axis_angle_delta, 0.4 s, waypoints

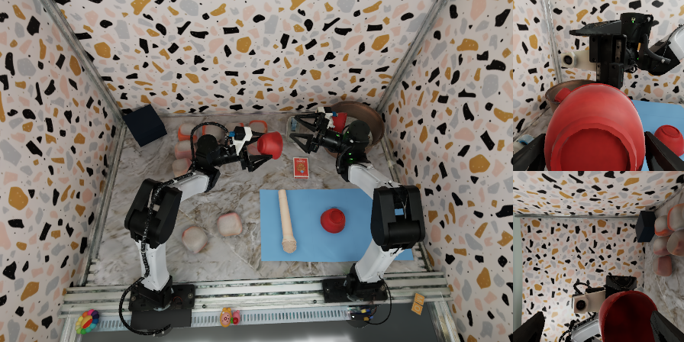R 451 -132 281, 41 91 5, 3 4 -100, 92. L 409 -33 243, 17 -98 8, -99 -17 1, 80. Camera -89 21 978, 49 -3 -87, -4 -100 1

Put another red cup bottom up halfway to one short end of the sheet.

right position: 0.3 -3.2 -1.3; rotation: -0.99 0.11 0.06 19.3; gripper: 9.4
left position: -2.5 -4.2 -3.7; rotation: 0.96 0.24 0.16 20.9; gripper: 7.6
